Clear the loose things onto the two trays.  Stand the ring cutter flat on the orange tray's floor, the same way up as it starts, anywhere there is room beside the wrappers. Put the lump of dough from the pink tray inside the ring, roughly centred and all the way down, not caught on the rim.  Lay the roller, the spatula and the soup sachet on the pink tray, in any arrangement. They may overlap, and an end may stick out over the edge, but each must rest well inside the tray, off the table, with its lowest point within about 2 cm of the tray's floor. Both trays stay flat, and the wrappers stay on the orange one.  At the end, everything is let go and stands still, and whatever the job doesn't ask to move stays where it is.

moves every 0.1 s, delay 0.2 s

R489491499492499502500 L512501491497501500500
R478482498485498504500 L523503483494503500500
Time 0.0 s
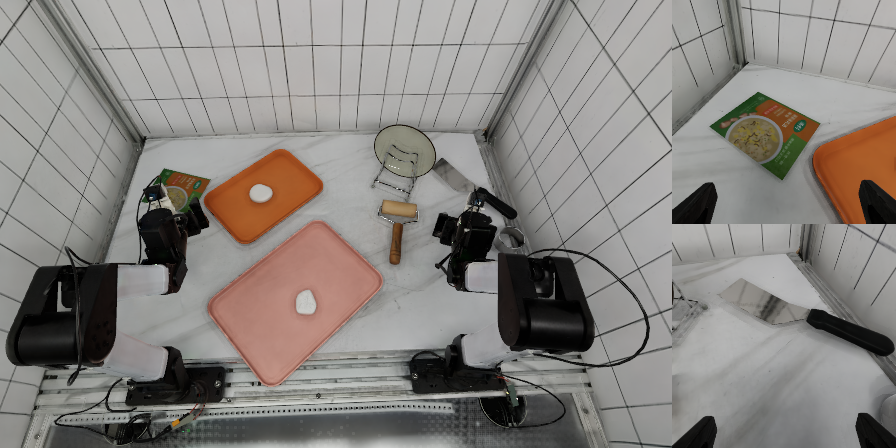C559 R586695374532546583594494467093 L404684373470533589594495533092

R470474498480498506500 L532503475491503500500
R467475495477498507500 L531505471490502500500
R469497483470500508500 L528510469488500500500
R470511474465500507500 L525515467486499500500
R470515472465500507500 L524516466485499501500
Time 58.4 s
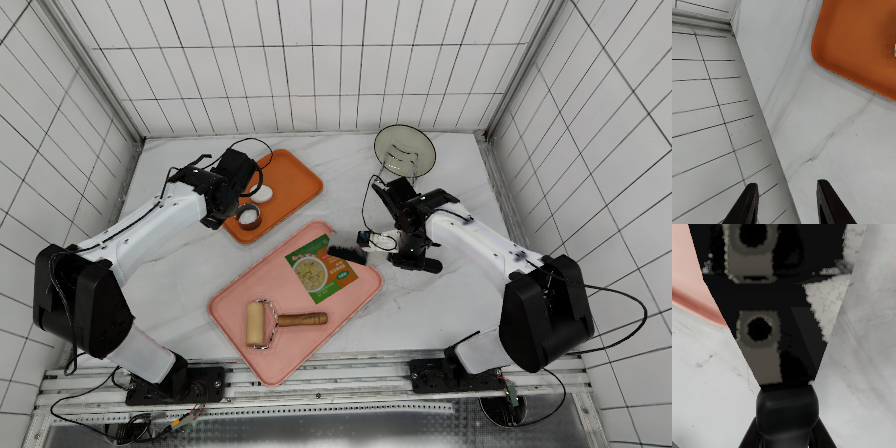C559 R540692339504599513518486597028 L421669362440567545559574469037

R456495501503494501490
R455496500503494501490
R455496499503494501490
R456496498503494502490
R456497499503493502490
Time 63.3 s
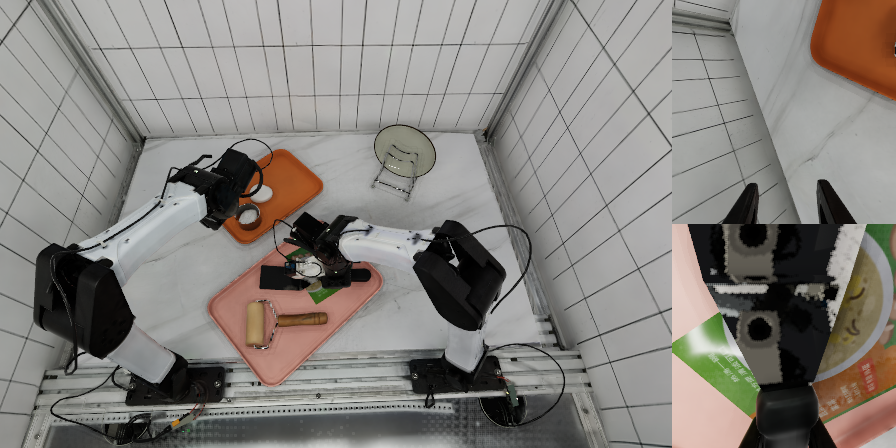C559 R500708336498599517494483598028 L421669362440567544559574468037

R500512500499500498522
R500512500499500498522
R500510500499500498517
R500506499
R500503499
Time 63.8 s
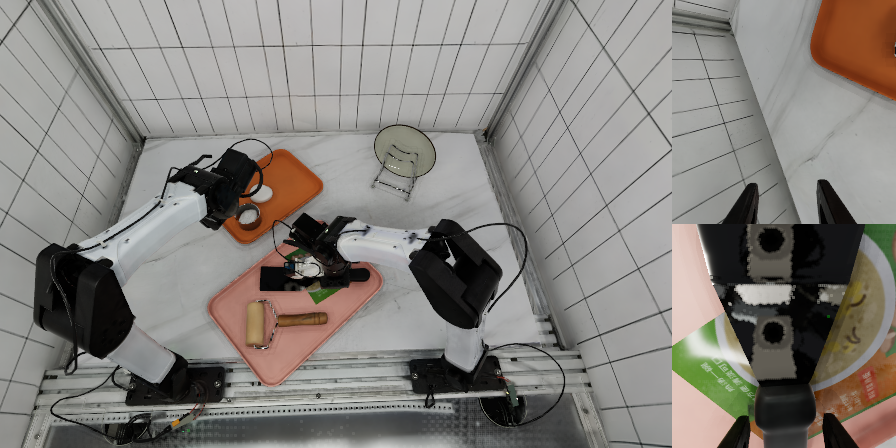C559 R499710336499599517493483598048 L421669362440567544559574468037

hold
R500479498
R501458497
R500437497
R499423498
R501439497
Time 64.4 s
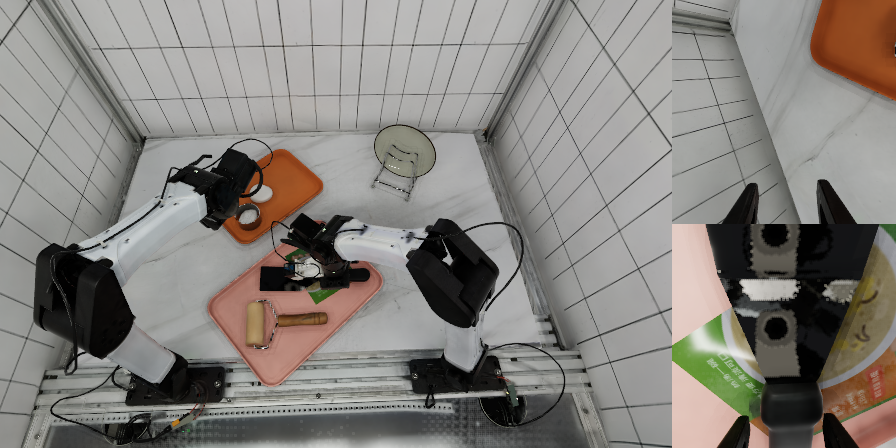C559 R500707336501599515493485599049 L421669362440567544559574468037

R507465494
R510487492498500498500
R508492494
R505492497
R504492497
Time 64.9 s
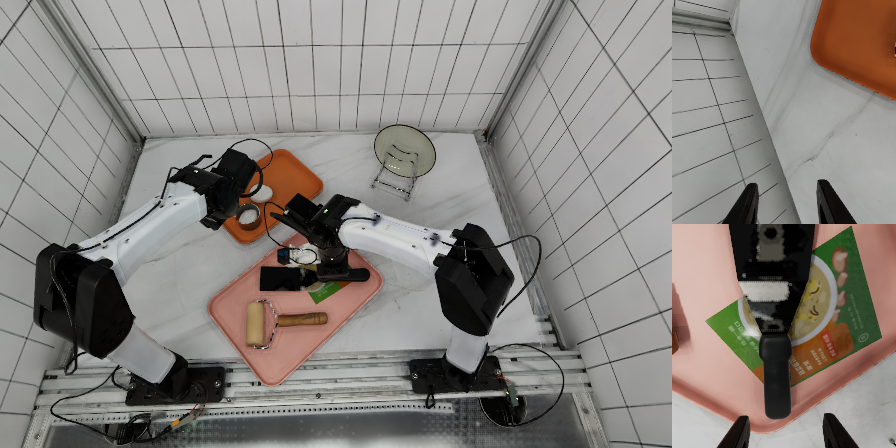C559 R498692336499599517493483598049 L421669362440567544559574468037

R503492498
R501493499
R501495500
hold
hold
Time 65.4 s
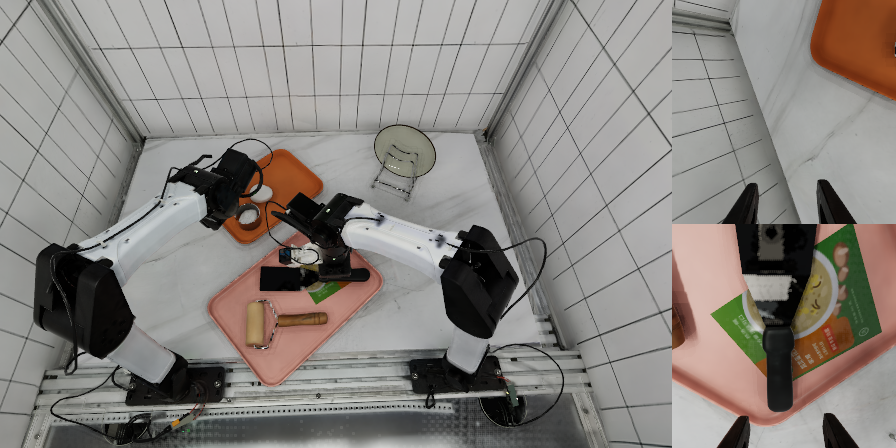C559 R500690335499599517493483598049 L421669362440567544559574468037

hold
hold
hold
hold
hold
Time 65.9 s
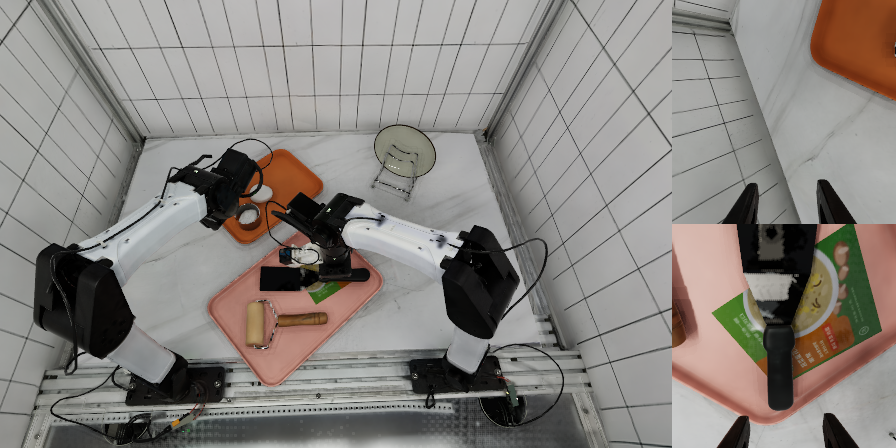C559 R500690335499599516493484598049 L421669362440567544559574468037

hold
hold
hold
hold
hold
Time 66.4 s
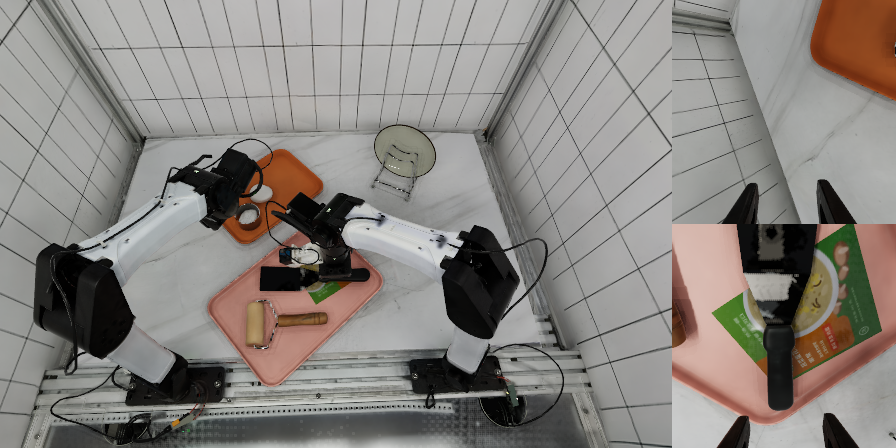C559 R500690335499599516493484598049 L421669362440567544559574468037

hold
hold
hold
hold
hold
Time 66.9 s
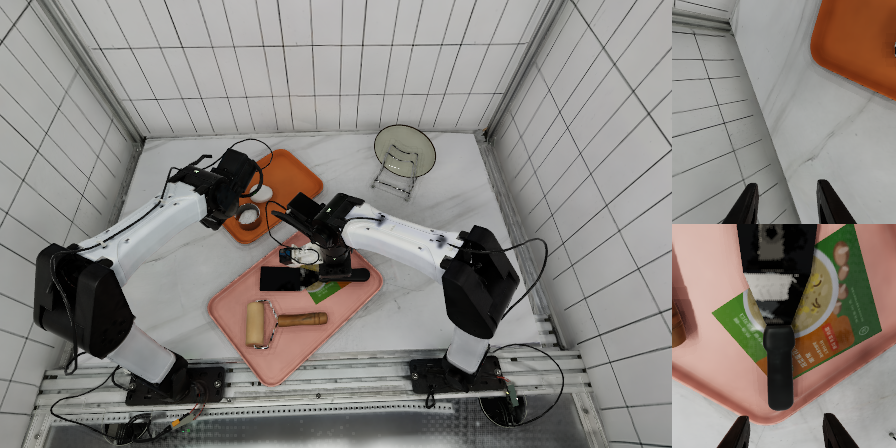C559 R500690335499599516493484598049 L421669362440567544559574468037

done
